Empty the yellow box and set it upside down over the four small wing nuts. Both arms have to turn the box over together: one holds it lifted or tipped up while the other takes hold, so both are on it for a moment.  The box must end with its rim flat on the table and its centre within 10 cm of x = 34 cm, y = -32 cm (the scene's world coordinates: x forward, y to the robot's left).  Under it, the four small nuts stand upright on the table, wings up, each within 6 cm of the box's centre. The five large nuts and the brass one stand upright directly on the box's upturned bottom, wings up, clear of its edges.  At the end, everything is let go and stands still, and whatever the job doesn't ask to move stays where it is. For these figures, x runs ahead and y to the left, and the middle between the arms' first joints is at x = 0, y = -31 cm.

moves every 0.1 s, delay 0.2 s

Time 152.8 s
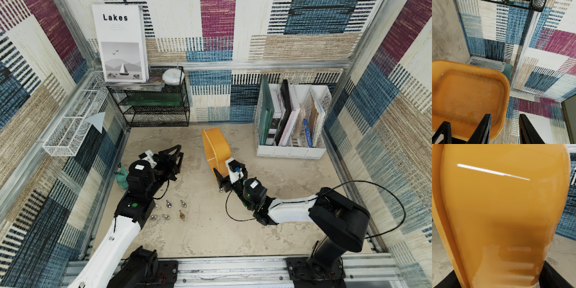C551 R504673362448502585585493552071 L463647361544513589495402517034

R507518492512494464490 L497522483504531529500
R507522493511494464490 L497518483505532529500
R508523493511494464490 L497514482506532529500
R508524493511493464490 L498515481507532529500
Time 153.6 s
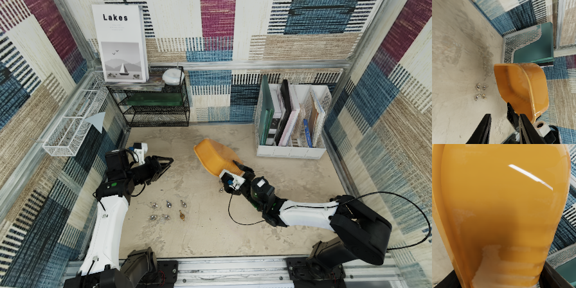C551 R509677359444514582558436550071 L454660356567542561553415501034

R509531493512494465490 L499523479505528529500
R510533493512494465490 L500525480504527529500
R509535493512494465490 L500525482504527530500
R510539494513494465490 L502525483503527531500
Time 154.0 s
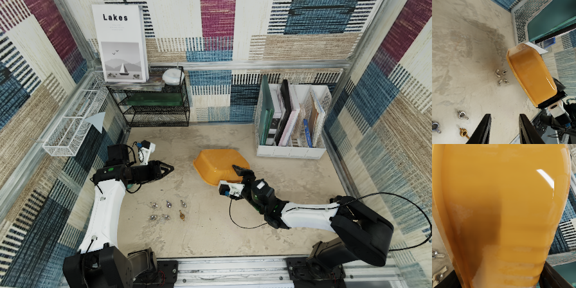C551 R511684356445522580531416544071 L454667351567558546571433480034

R510543495513495465490 L502525485503526531500
R508548495510495470490 L503525486504525531500
R505548495509496475490 L503525487504524531500
R503540497506497485490 L503525488503523531500
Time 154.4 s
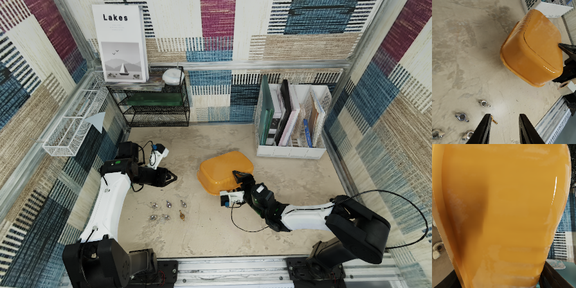C551 R514693355448529581501406535071 L456675347559574531578456456034

R500533499505499492490 L503526489503522532500
R499524500504500497490 L503528489502522532500
R499519501504500499490 L503529489502521532500
R499511500 L497523493501514524500
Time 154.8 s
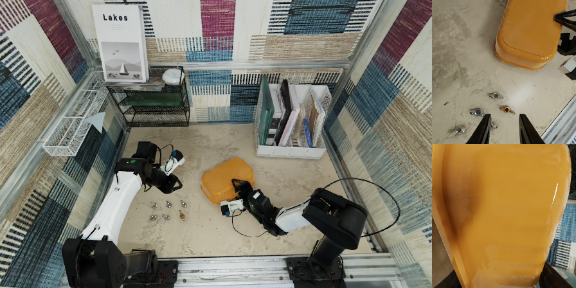C551 R516707354451535580484406531071 L461682343543587523573482434034

R500508499 L492515497500506516500
R500506498 L489507502500501509500
R501508498 L492505501499499505500
R501511497 L495504500499499503500
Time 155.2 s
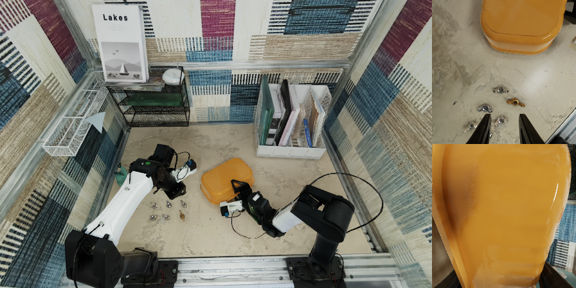C551 R515708354451531581485405528071 L463687340527594519563497422034

R502511497499500497490 L496504500
R502511497498500497490 L497503500
R501507498 L498503499
R501504499 L499502499
